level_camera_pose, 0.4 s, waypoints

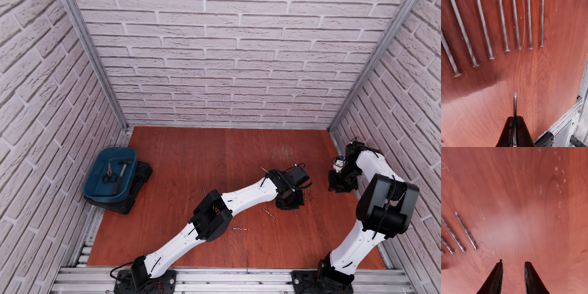R 505 812 433, -1 100 -1, 96 0 -27, 22. L 329 825 363, 54 84 -1, 84 -54 -11, 2. Camera 887, 2 78 63, 100 -3 0
R626703358499600499596500473022 L582706341554584499584446489002

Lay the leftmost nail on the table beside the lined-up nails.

L587719341557582500582443500000
